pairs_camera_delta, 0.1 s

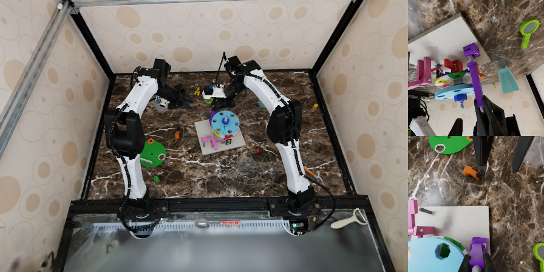R 44 -127 949, -62 51 60, -24 -85 47, 14. L -60 -136 926, 70 29 65, 15 -95 27, 27. Camera 923, -2 -47 -88

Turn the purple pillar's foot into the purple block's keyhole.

R: position x=+2 y=-4 z=+0 rotation rx=+1.9 ry=+0.8 rz=-0.5 grip=-14 | L: grip=-1
